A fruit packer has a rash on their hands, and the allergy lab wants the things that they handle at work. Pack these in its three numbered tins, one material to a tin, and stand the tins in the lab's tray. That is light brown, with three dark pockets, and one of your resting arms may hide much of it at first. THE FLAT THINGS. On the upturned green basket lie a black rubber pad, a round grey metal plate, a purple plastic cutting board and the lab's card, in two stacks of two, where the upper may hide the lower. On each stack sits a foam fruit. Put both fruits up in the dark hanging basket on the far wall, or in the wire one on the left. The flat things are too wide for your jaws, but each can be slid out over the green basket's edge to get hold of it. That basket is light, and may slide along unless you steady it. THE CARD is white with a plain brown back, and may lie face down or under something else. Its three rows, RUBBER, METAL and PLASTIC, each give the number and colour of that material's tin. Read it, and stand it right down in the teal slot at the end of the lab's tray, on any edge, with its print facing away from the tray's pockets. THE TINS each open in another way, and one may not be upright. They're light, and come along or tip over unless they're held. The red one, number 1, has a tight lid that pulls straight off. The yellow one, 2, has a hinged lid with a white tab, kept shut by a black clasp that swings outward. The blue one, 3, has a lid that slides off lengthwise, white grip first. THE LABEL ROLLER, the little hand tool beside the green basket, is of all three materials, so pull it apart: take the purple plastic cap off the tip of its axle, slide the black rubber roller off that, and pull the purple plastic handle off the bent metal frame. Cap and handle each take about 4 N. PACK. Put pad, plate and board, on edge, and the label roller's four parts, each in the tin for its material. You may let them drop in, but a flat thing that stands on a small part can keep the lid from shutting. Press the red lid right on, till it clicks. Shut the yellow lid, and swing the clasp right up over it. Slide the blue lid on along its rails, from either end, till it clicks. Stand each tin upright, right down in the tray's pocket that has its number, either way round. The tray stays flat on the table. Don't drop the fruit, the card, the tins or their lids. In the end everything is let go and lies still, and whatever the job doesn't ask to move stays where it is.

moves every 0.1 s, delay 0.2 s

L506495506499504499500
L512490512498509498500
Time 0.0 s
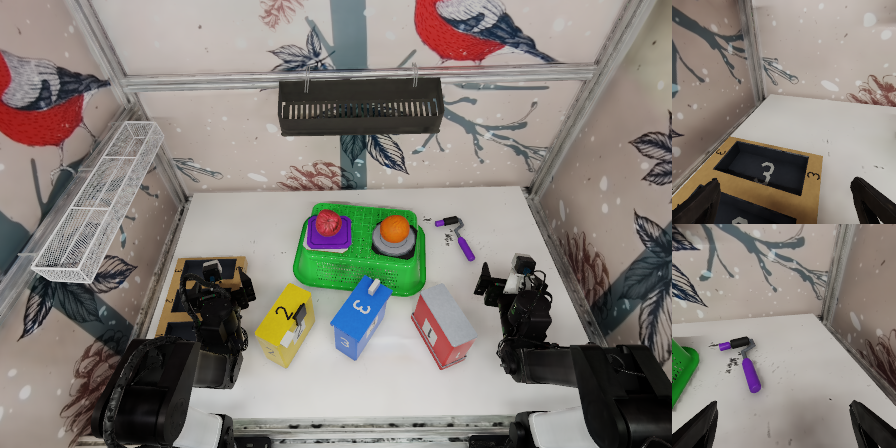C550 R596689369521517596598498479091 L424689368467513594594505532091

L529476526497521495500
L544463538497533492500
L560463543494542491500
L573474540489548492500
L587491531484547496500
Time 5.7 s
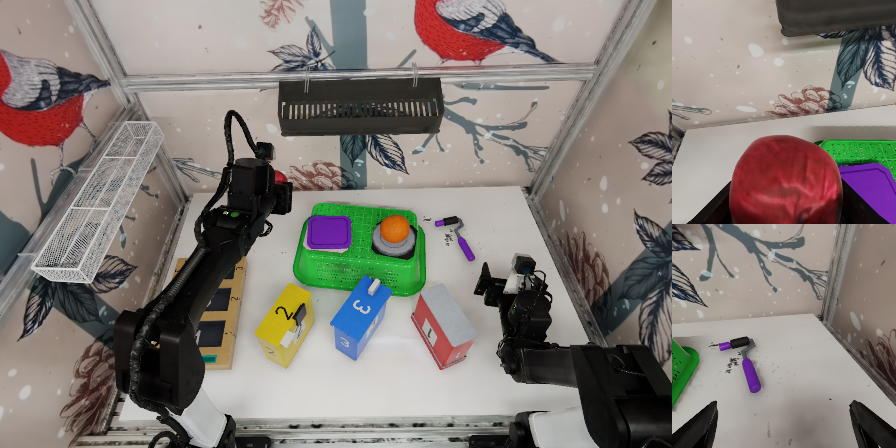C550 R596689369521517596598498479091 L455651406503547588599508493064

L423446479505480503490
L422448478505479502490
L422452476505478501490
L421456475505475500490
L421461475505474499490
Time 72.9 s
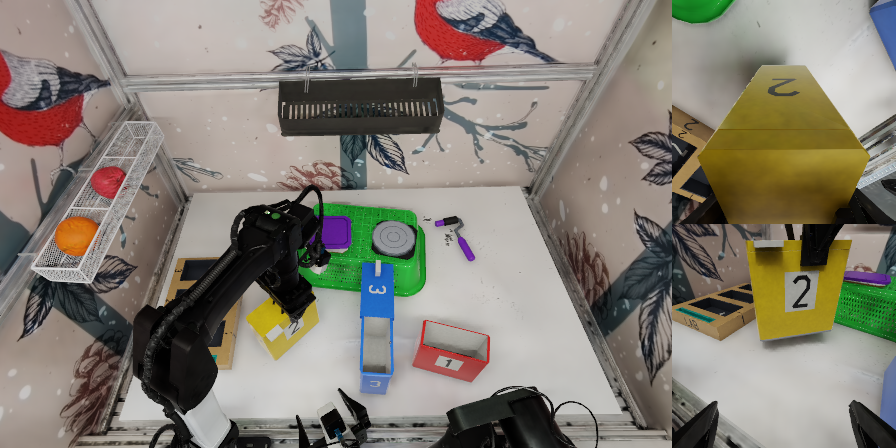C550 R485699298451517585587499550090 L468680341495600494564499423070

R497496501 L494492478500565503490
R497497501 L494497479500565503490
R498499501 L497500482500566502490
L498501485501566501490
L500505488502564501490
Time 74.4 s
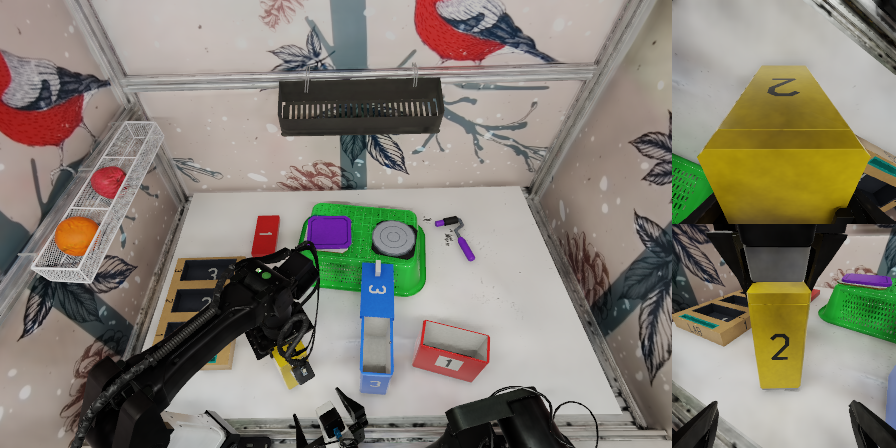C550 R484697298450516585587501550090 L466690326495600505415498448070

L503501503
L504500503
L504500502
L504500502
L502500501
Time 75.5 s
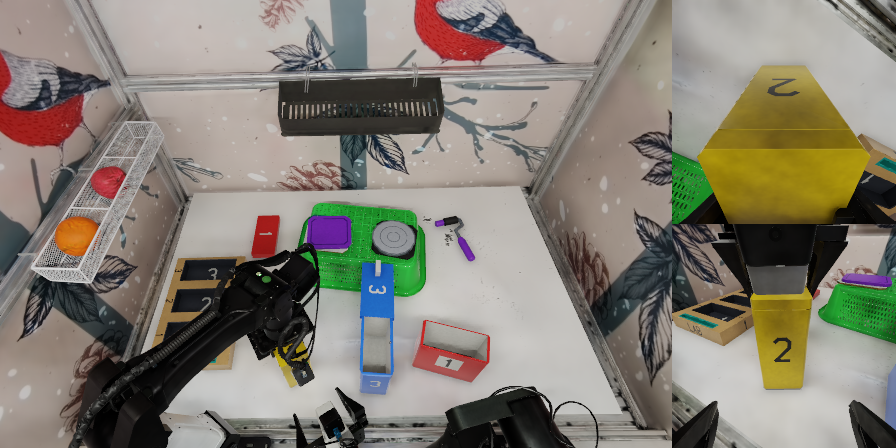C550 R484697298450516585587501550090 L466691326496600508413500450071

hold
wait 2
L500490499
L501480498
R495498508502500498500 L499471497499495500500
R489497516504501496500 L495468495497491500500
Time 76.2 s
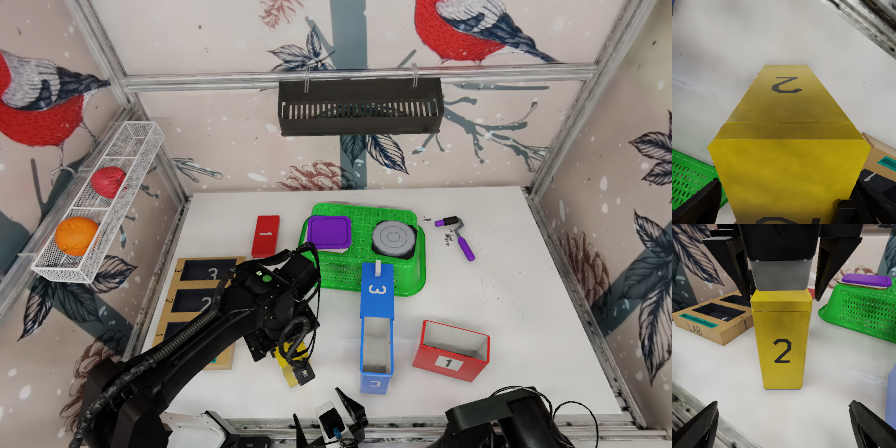C550 R484697298450516585587501550090 L467689327496600509413501450090

R480502526503500498500 L490474494494483500500
R474507530501499501500 L488480495493477499500
R477507527499497503500 L487485496492468498490
R481503522497496505500 L488488496492461497490
R487496509497495506500 L491490496492454497486
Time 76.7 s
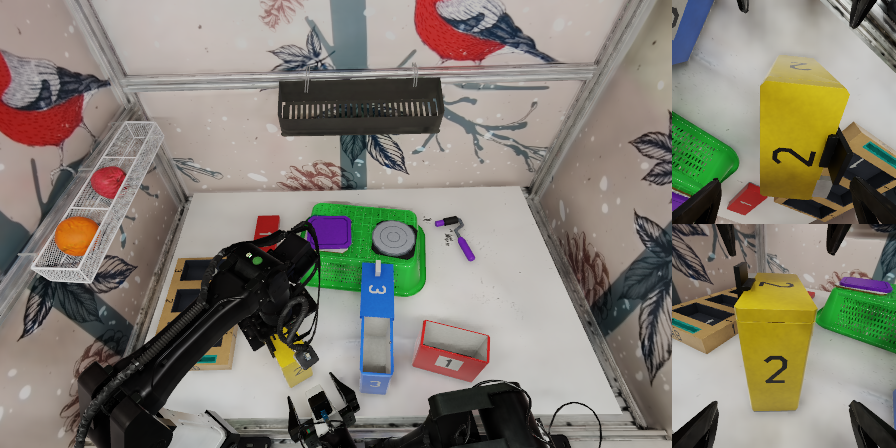C550 R479701309455516588589495546090 L467677329498600508423504436086

R490495501498496506500 L493492495493450497491
R492496496499496504500 L496495496493445497487
R494496496499497504500 L497498497494441497491
R495497496500498503500 L496500501495439498488
R495497496500498503500 L495501504496438498492
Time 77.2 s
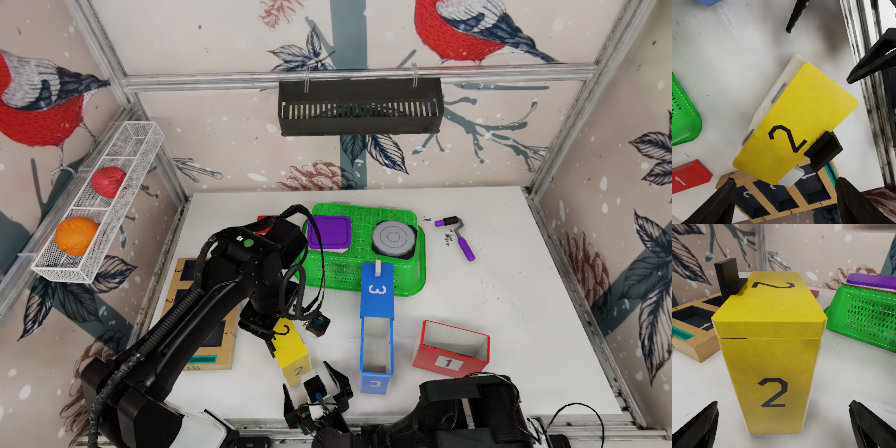C550 R477701313453516587588499548090 L465673330499600502470502405064

R496498497 L493503507498442498495
R498498498 L492504509499447499500
L493508508500459499500
L495512508500468499500
L497511506501480499500
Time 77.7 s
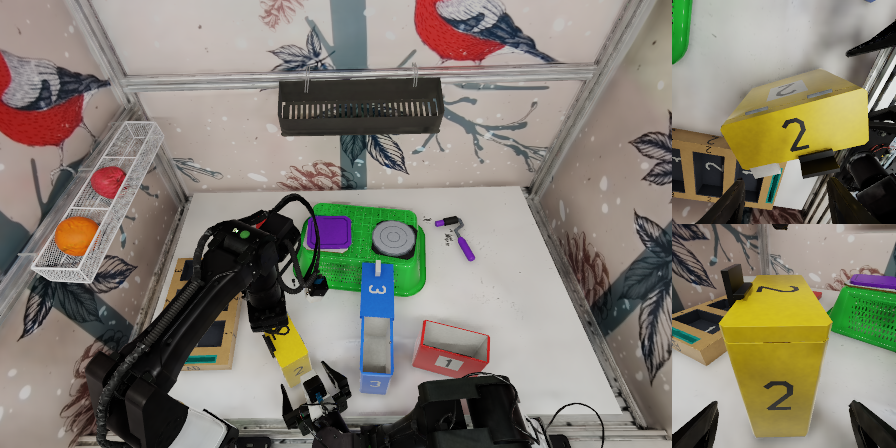C550 R476700312451515586587501549090 L462674332499600500529500404056

L498510503500487499500
L499507502500492499500
L498506501499495499500
L498506500499496500500
L498506499499496500500
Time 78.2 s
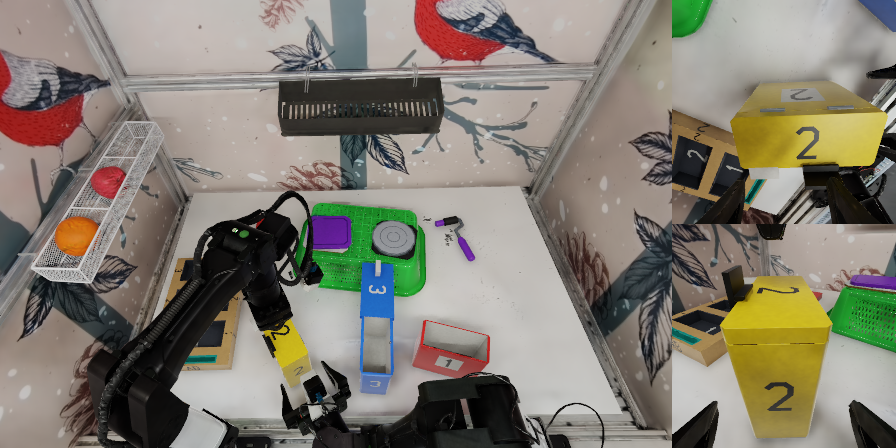C550 R476700312451515586587501549090 L462675334500600501547501412056

L498504499
L499502500
hold
hold
hold
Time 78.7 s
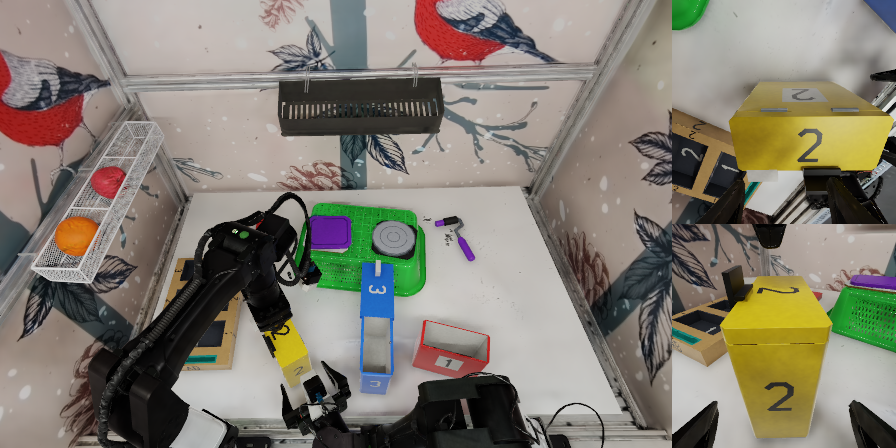C550 R476700312451515586587501549090 L461677334500600500550500413056

hold
R495502507 L499507499
R490503514 L499514499
R486505519 L498518499
R486506523 L499516502
R491504518 L500508504504500498500
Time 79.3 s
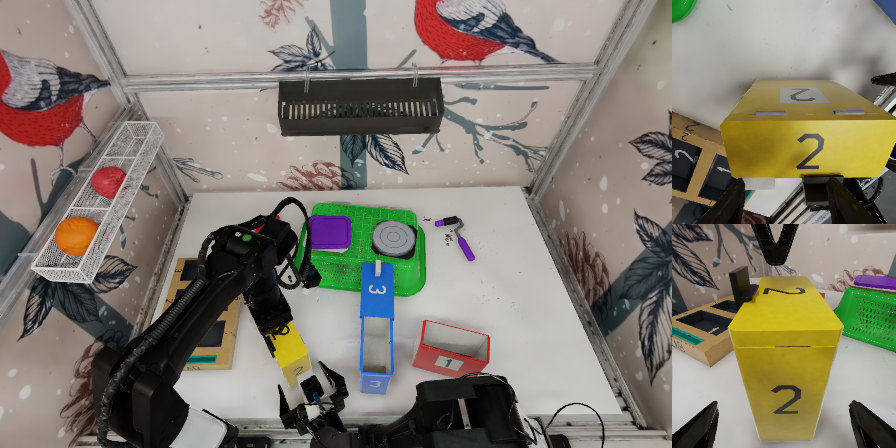C550 R473700314450515586587501550090 L461682332499600497550498413056

R495502510 L501501504504501498500
R498500504 L502496504504501498500
R499500504 L501496502503501499500
R499500503 L500496501
R499500503 L500496500
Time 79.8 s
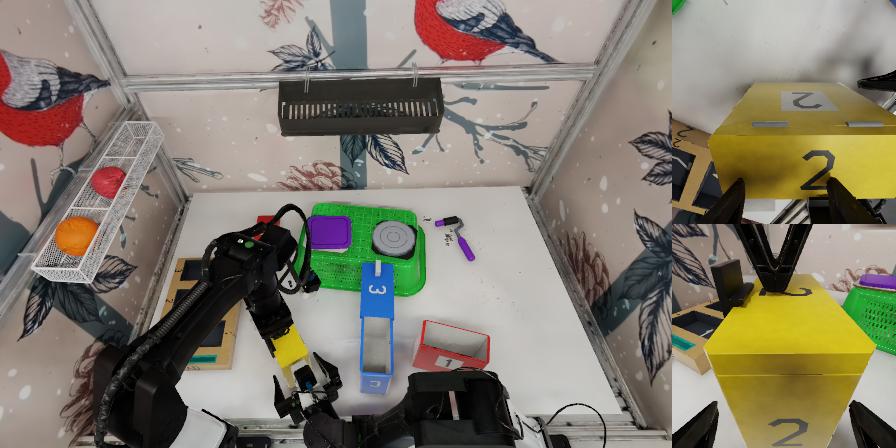C550 R471701318451515586587501550090 L461685333500600499551499414056

R499500503 L500496500
R500500503 L500498500
R500500503
R500500502
hold
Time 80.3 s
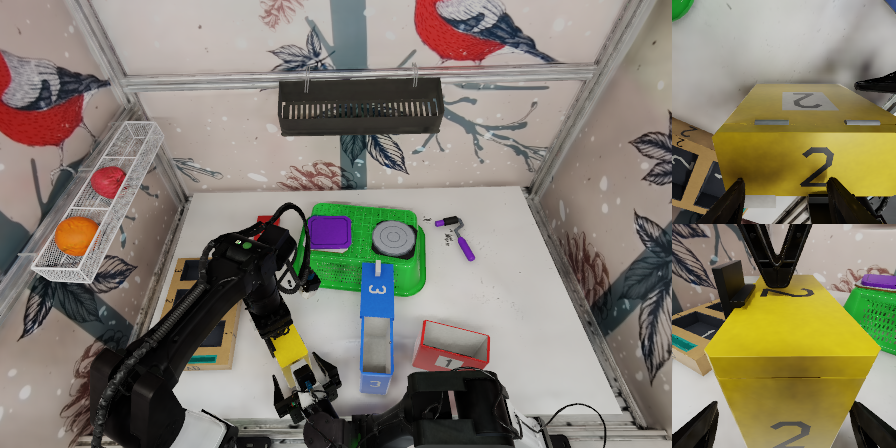C550 R471701318450515586587501550090 L461684333500600500551500414056

hold
hold
R500500500500499499460
R501500500500500499460
R501500500500500499460
R501500500500500500460
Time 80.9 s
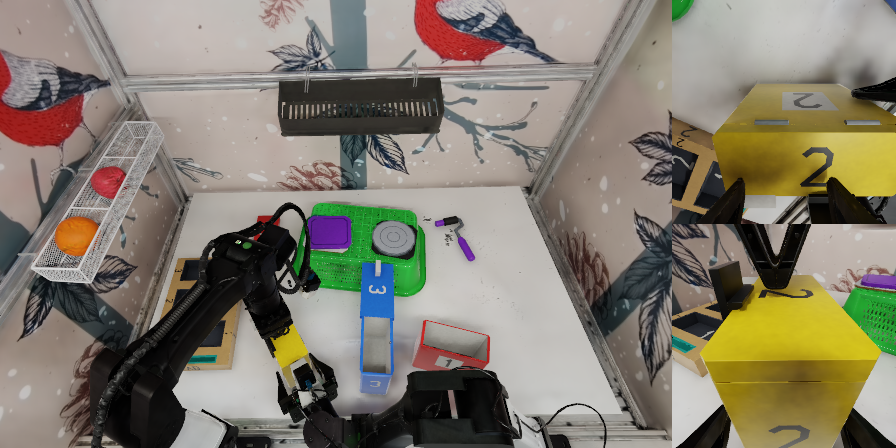C550 R471701318451515586587501550062 L461684333500600500551500414056

R500500500500499500460
R500500500500500500460
R501500500
hold
L494500497
L488500493
L482501489
L477503486
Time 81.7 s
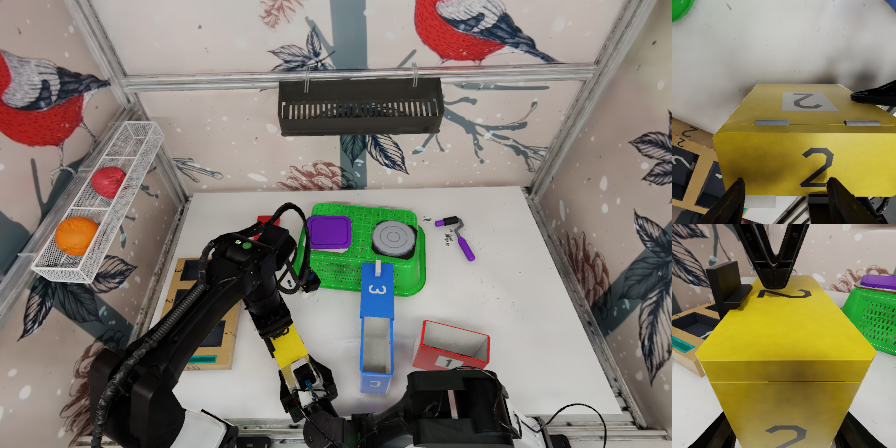C550 R471701318451515586587501550062 L460684333500600501550500413056

L478504486
L480504486
L487504490497501501500
L492504492497501501500
L494503498496501501500
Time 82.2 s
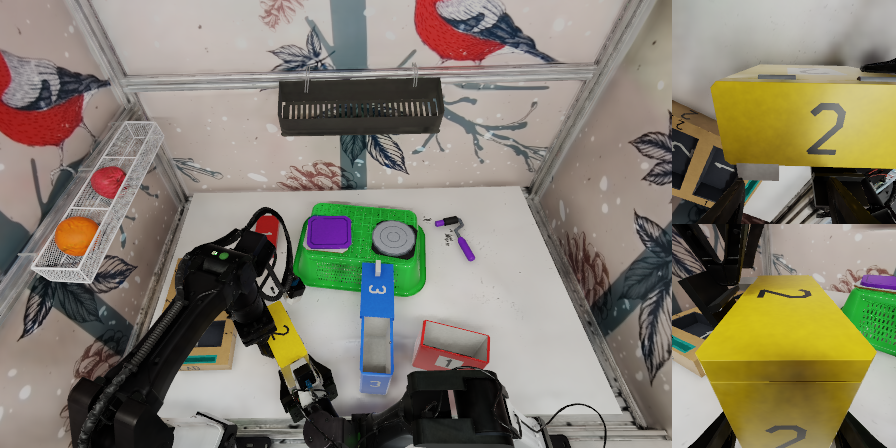C550 R471701318451515586587501550062 L453683330501600503551502414056

L493503502496500501500
L492503508496500501500
L493503512497500501500
L495507512
L497510510
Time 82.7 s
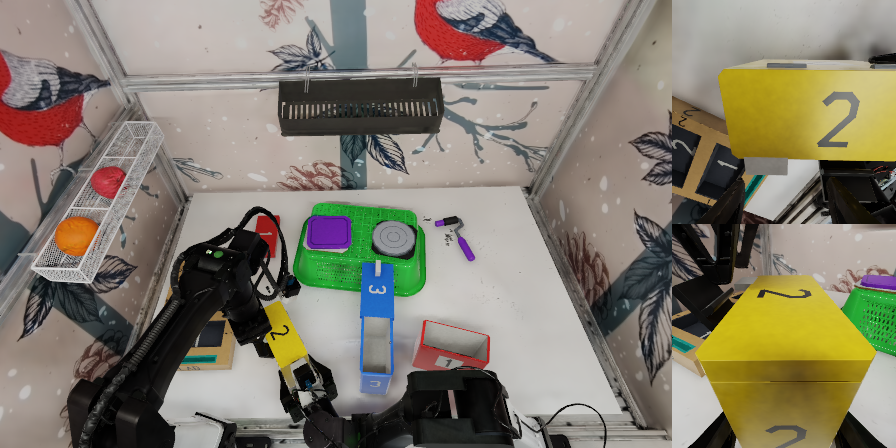C550 R471701318450515586587501550062 L451684331501600502550501414056

L499513507
L500516505
L499515502
L499511502
L499508502
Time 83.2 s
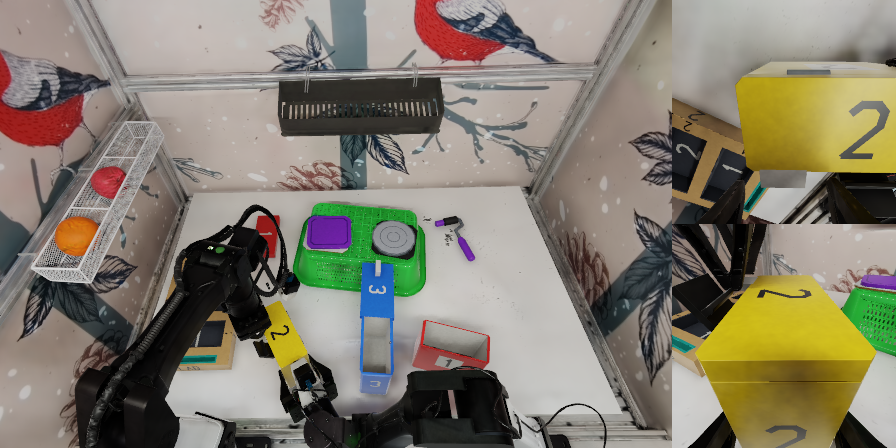C550 R471701318450515585587501550062 L450686334501600502550502413056

L499507501
L499507500497499501500
L498508500497499501500
L499507500
L500504500
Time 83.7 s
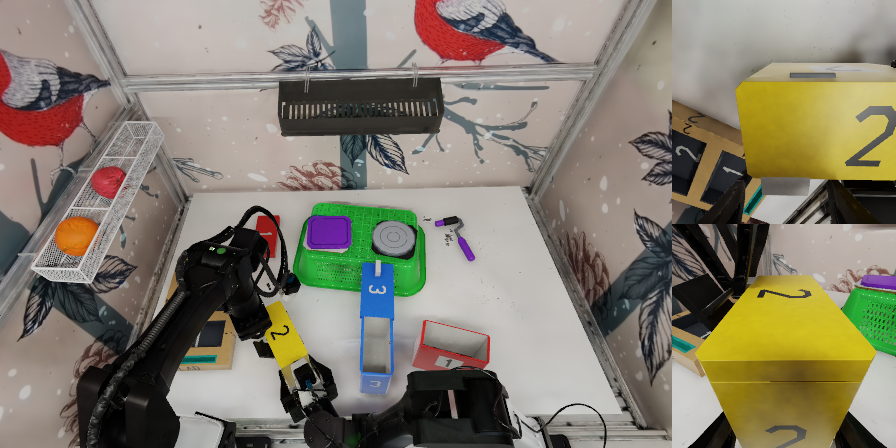C550 R471701318450515585587501550062 L450687334500600502550501413056

hold
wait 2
L501500500500500499495
L501500500500500499495
L501500500500500499494
L501500500500500499494
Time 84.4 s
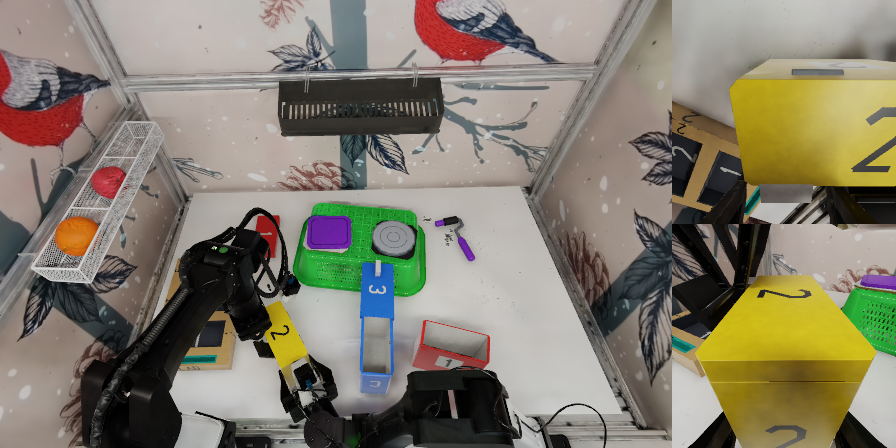C550 R471701318450515586587501550062 L450688334500600500550500413053

L501500500500500499494
L501500500500500499494
L501500500500500499494
L501500500500500500494
L500500500500500500494
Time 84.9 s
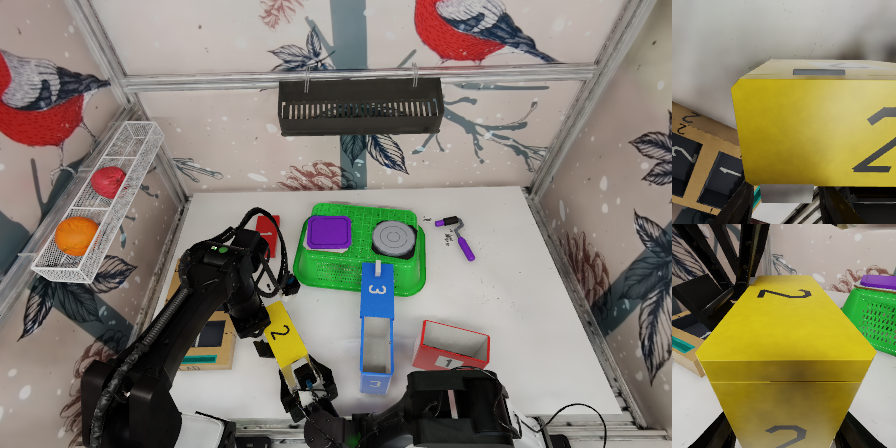C550 R471701318451515586587501550062 L450688334500600500550500414043

L500500500500500500494
L500500500500501500494
L500500500500500500494
L500500500500500500494
L500500499500500500494
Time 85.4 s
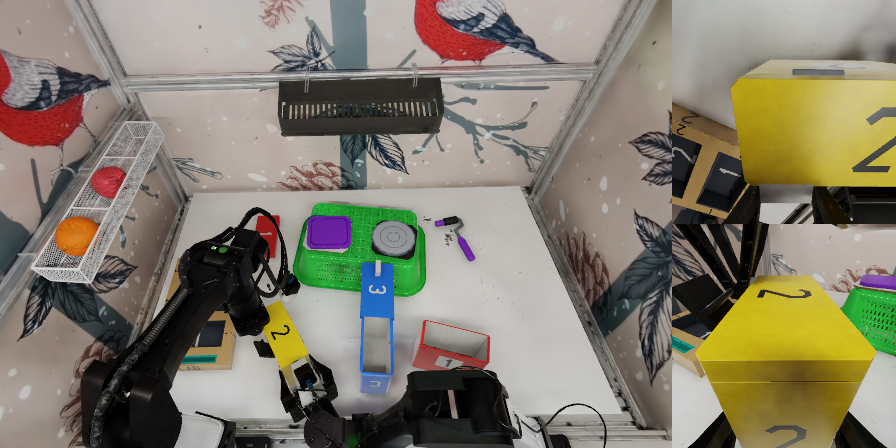C550 R471701318451515586587501550062 L450688334500600500550500414033

L500500499500500500495
L500500500500500500495
L500500500500500500507
hold
L502491501500501499500
